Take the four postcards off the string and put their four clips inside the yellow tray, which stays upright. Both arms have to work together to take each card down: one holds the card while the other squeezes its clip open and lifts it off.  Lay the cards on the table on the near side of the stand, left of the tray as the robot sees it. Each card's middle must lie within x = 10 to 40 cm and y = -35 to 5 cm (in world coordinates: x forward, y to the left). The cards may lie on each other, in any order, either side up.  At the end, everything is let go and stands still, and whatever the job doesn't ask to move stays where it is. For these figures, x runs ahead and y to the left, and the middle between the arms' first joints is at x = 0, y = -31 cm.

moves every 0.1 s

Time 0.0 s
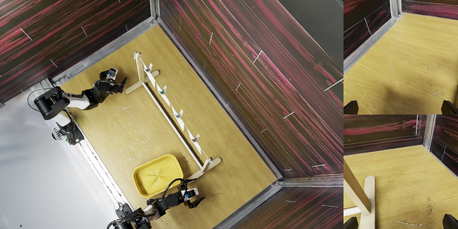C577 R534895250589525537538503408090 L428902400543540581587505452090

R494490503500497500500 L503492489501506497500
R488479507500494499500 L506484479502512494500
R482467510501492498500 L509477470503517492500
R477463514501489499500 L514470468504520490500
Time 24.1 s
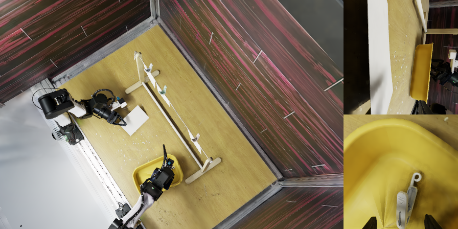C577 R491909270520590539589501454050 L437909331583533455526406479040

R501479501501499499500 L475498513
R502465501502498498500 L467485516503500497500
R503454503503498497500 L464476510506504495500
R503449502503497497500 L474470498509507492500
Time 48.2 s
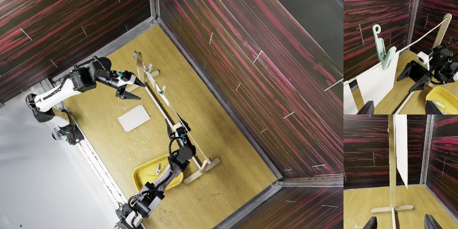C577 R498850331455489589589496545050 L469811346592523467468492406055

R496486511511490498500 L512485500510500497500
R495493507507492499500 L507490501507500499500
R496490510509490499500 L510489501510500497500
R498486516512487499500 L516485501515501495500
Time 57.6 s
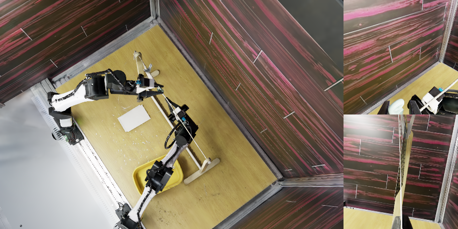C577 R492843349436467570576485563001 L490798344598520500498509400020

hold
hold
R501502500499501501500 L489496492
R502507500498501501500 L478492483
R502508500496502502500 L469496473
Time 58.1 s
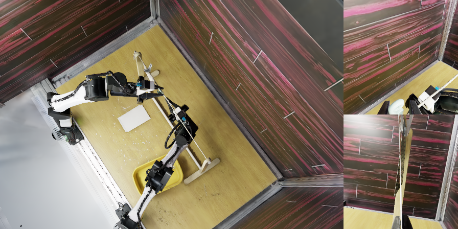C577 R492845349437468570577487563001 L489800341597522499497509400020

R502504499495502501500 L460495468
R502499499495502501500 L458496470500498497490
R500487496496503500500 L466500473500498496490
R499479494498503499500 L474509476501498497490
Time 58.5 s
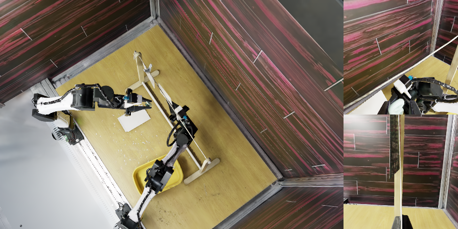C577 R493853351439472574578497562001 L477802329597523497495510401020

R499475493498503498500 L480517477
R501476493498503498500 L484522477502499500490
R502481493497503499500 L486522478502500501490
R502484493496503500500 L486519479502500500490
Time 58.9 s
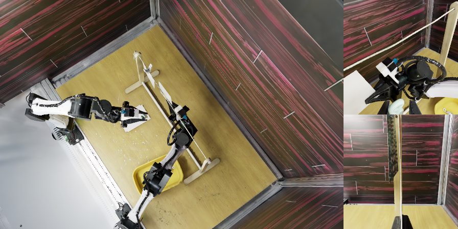C577 R494850350441475577579500561001 L473814319596528496492512401020

R501485494 L489509489
R501484493498502499500 L489511488502500500490
R501483493498501500500 L490514486502501501490
R501483491498502500500 L489523480503503503490
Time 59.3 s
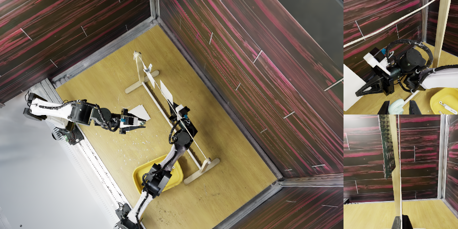C577 R495852350443478579580506559001 L471821313595531494489514402020

R500481491 L490516485502503502490
R500481490499501499500 L492517487503503502490
R500481490499501500500 L492518486503503503490
R501482490498502500500 L490525480504504504490
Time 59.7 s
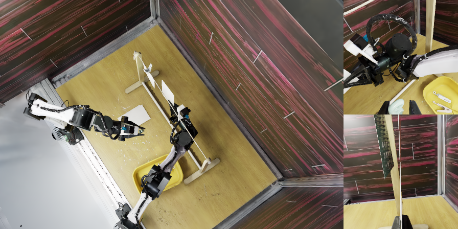C577 R496852349444481581581511558001 L469830306593537491484516403020

R500482490 L492517484504503503490
R500482490499501500500 L493519486504503503490
R500482490499501500500 L494520486504503504490
R500484489498501501500 L493531480505505506490
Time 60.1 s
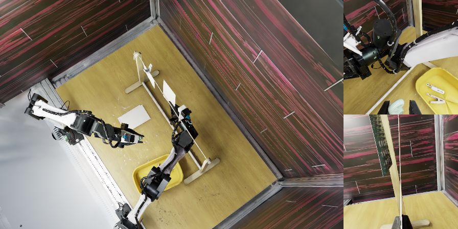C577 R497852348446483582581516557001 L467838300590542488478518404020

R500483490 L495523486505504505490
R499482490499501500500 L497526486505504506490
R500482489499501500500 L499530484505504506490
R500482488498501501500 L498540478506506509490
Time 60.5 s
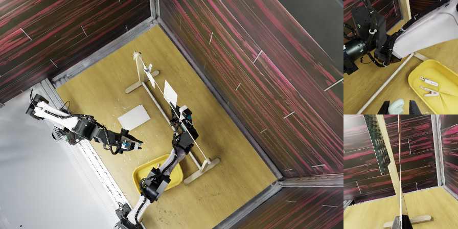C577 R498853347447485584581521555001 L466845294587547484473519406020

R499481489 L498534483506504508490
R499482489500501500500 L499532484506504508490
R499483489499501500500 L498533483505504508490
R500484488498501501500 L497540479506505510490
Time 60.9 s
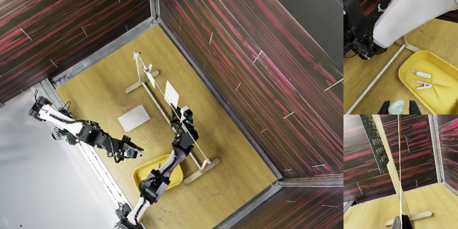C577 R499853346449487585581526553001 L465854287582554482466521408020

R500482489 L498534485505504508490
R500482489500501500500 L498534485505504509490
R499483489499500500500 L499534484504503510490
R499484488498500501500 L499540477504505512490
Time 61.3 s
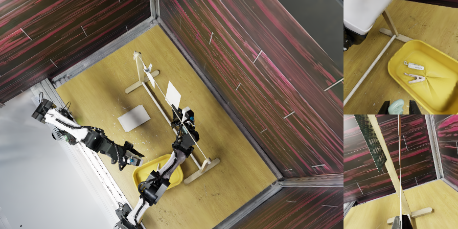C577 R500854345450489586581531551001 L465865282577561481460522411020

R498483489 L499531483503503510490
R498483488499500500500 L500527483502503510490
R498483488499500501500 L501523481500502511490
R499484487498500502500 L503529475500503513490
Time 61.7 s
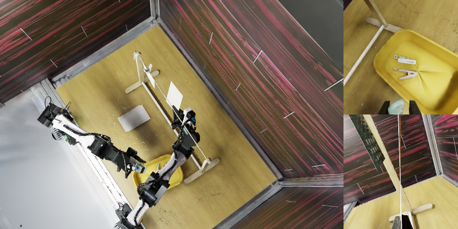C577 R501854343451491587580535549001 L466874275570568481456520412020

R498483488 L500526482501502512490
R498483488499500501500 L500531484501502514490
R498484488498500501500 L502531483500501516490
R498484487498500502500 L506534479499501517490
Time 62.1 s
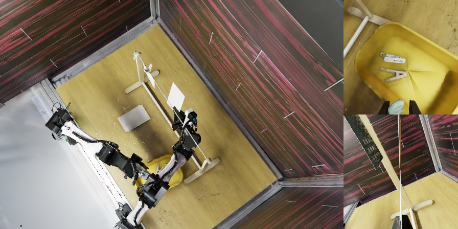C577 R502855342453493588579540546001 L469883269562576480453515413020

R499484486497500502500 L505542480499501519490
R499485486497500502500 L502547483500500519490
R499485486497499502500 L500542486500500517490
R499486486497499502500 L501541489500500515490
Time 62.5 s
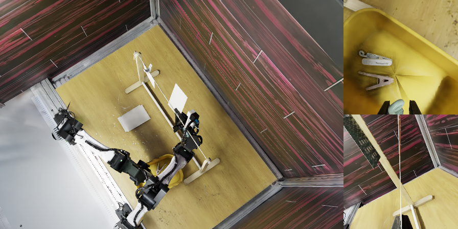C577 R504855340455495589578546542001 L473896263550584479451508413020

R499486485497499503500 L502540491500500514490
R498487485497499503500 L503535493500500512490
R496486485497498503500 L502532496500500510490
R494484487498498501500 L498520500500500508531
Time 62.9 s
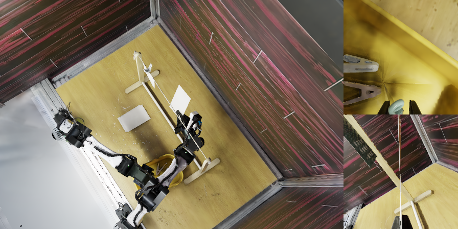C577 R506857338457498590576552538001 L474907259543588479450503413024

R493483489 L497510502500499506531
R492483490502497499500 L498503503500499504521
R492483491503497498500 L498503504500499504500
R492483491503497497500 L497504505501499504500
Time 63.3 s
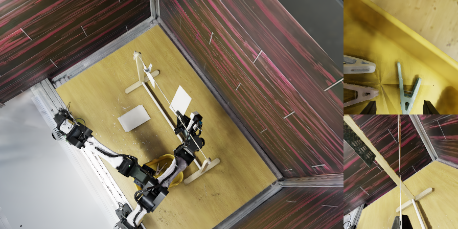C577 R506857338457499590575555537001 L474907259542588478450502413050

R493482492504497497500 L497505505501499504500
R487490491498498500500 L492491510501499502500
R481502491492499505500 L487479514501499500500
R478514493488500508500 L482467520500499498500
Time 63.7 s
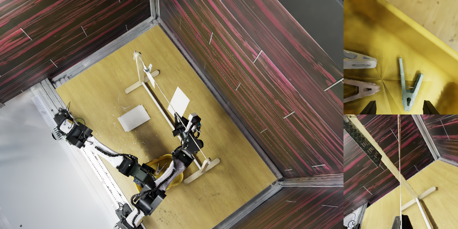C577 R503854334456500590574557536001 L473907261540589479451502413050

R480522496486501509500 L478456524499499494500
R479526499486501510500 L478448527498498492500
R485521502489501507500 L486460520498499492500
R484520501490503507500 L486467521498498492500
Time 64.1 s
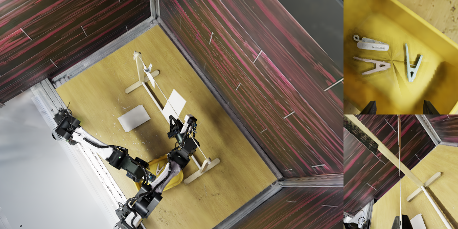C577 R498860333456507589568568528001 L467895267545586477452501412050

R482519501491504507500 L483475526499497492500
R477521499489504508500 L478473533499497491500
R483514502492503506500 L488471524499497490500
R483515502492504507500 L490467524498497488500
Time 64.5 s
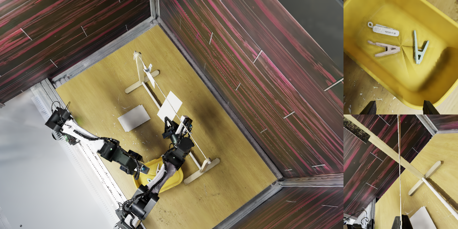C577 R492865332458512590564574520001 L460889275549584478455502411050

R481518501492506508500 L488471527498497487500
R475523500491506510500 L480475535499496488500
R480514502494505507500 L487477527499497489500
R481511504496506506500 L490475525498497487500
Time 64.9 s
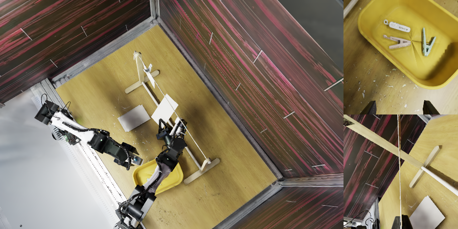C577 R485872331461518590557582509001 L455884284556580478459503409050

R480512504497508506500 L488478528498497487500
R474516503496510507500 L481480537499495487500
R480511505498508505500 L487480527499497488500
R481509506499509505500 L489477526499497487500
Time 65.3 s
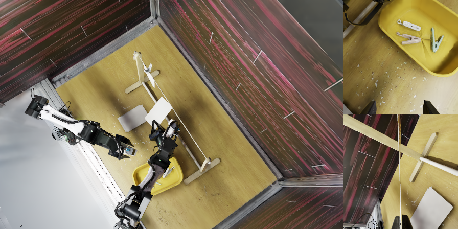C577 R477879331465521591551586500001 L449880293563575479464504407050

R482509506500511505500 L489480529499497488500
R475514505499512506500 L483481537499495488500
R480508505500509505500 L488482527499497490500
R482507506501510505500 L489480525499498489500
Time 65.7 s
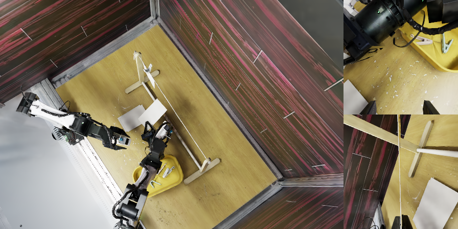C577 R468885331470524592545589492001 L445875303571568482471505405050

R483507506501512505500 L489482527499498490500
R477513505500514506500 L484482535499497490500
R481508505501510505500 L487483524500499491500
R482508506501511505500 L487483523500500492500
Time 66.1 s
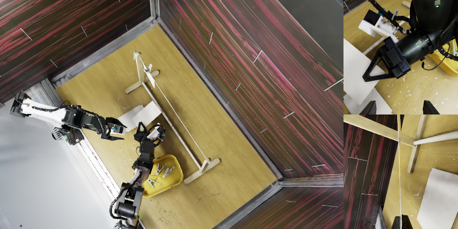C577 R460890331476525594539591486001 L443868313578561485477505403050

R484511506500512506500 L486487525500500494500
R479520505498514508500 L484486534499498494500
R481519504498510506500 L486489522500500495500
R484523504497510507500 L487488519500501495500
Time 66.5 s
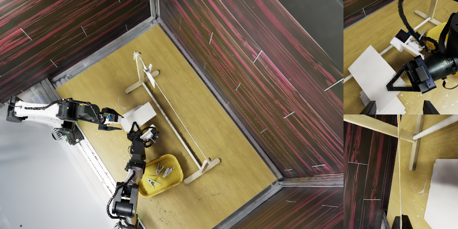C577 R452892332482525595532593482001 L440863324582556489484504401050

R485527504496512508500 L488488521499501495500
R480532503494513509500 L487483531499499494500
R481528502495509507500 L490484520500501494500
R485527502495510507500 L492480514500503493505
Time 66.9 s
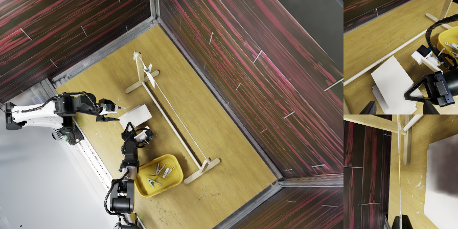C577 R445898332488528595523594475001 L437861334584554492490502401051

R490525502496510507500 L494477513500503493505
R490527502495510507500 L494474518500501492500
R487526502496508506500 L494475515500502492500
R491520502497507505500 L496482506501504494500
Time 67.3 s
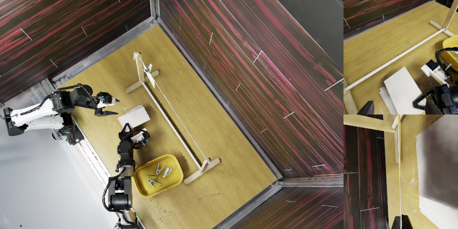C577 R441903332493532595515594469001 L436855342587550494494500400054

R495518503498506504500 L497485503501504495500
R497516503498506503500 L498487502501504496500
R496516503498505502500 L498487504501503496500
R495515503499504502500 L498487504502503496500
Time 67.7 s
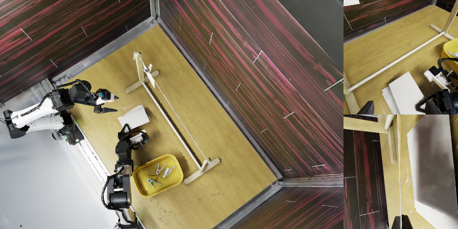C577 R440906332496534594510594467001 L436853344587548494494498400054

R495514504499503502500 L498487502502503496500
R496514504499503502500 L498488502502502496500
R495513504499503502500 L498488503502502496500
R495511505500503501500 L498489502502502496500
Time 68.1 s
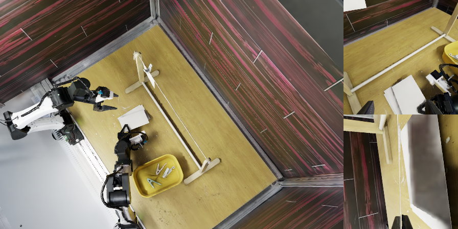C577 R439908331497535594507594465001 L435852347588547494495498400054

R495509505500502500540 L499491500502502496500
R497507505500502500540 L499492497503503496500
R498506505500501500526 L499492496503503497500
R498507504 L499493497503503497500
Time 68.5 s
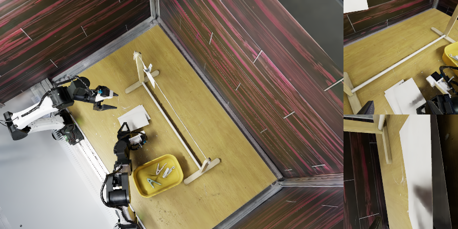C577 R439909332497535594506594465039 L435851347588547494494498400054

R498507504 L499492497503502497500
R498507503 L499493498503502497500
R498504502 L499493498502501497500
L499494499502501497500
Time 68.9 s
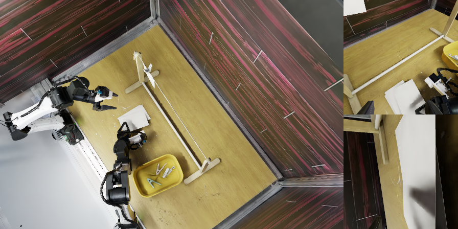C577 R438911332498536593506593465039 L435850346589546493492499400054

L500495499
L501497500
L501499501
hold
